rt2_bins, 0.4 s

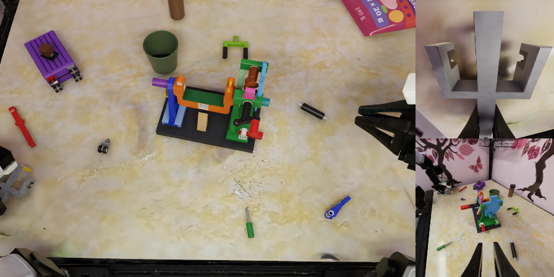R 248 -231 234, 45 84 -30, 88 -47 0, 18. L 149 454 16, 12 -5 -99, -44 -90 -1, 16. Camera -2 12 712, 41 1 -91, 1 -100 -1

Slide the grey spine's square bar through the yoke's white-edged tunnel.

0 128 128 128 128 128 128 206 126 124 152 124 131 128 255
